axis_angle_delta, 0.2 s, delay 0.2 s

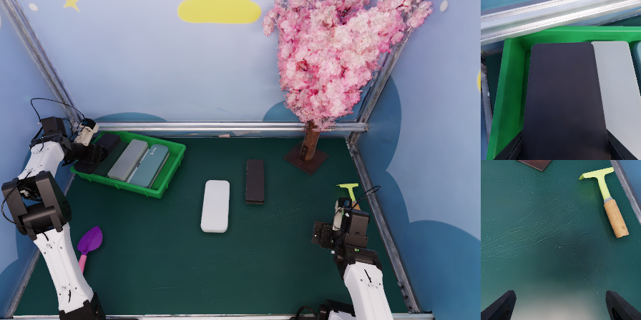R 253 -357 101, 65 -14 -75, -20 -98 0, 92. L 570 453 105, 62 -21 -75, -28 -96 3, 68. Camera -132 -54 891, 65 -2 -76, -1 -100 2

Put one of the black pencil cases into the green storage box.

right position: 0.0 0.0 0.0; rotation: 0.20 0.65 0.73 0.1
left position: 2.0 0.6 1.2; rotation: 0.19 -0.98 -0.04 4.2; gripper: 5.6
